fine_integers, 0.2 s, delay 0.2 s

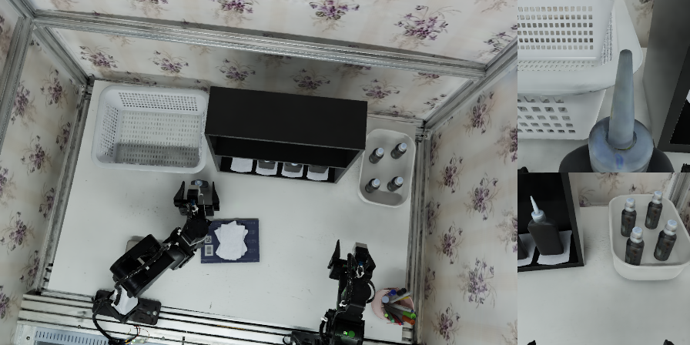R 295 -307 195, 91 -1 -42, -1 -100 0, 71. L 405 166 58, 96 17 -20, 18 -98 0, 87. Camera 157 -62 1481, 22 4 -97, 20 -98 1
29503,-30679,19507,26426,-152,16860,7052,40474,16580,5774,-23444,-2131,-19074,8651

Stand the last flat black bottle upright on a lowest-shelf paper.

29498,-30670,19508,26408,-181,16869,7068,40484,16504,5758,-23483,-2090,-19087,8150
